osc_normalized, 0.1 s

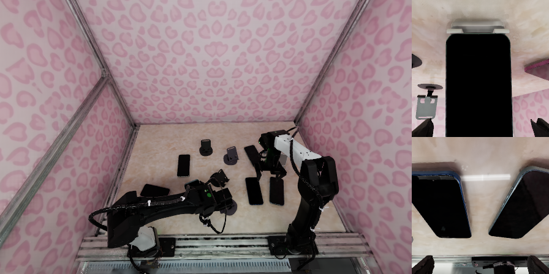R 272 -242 91, -33 1 -94, -3 -100 0, 90. L 189 117 118, 57 28 -77, -41 91 2, 90. Camera -113 57 885, 64 1 -77, -1 -100 -2

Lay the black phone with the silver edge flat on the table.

[0.000, 0.000, 0.000, 0.000, 0.000, 0.000, -1.00, 0.008, 0.003, -0.014, 0.004, 0.001, -0.001, -0.99]
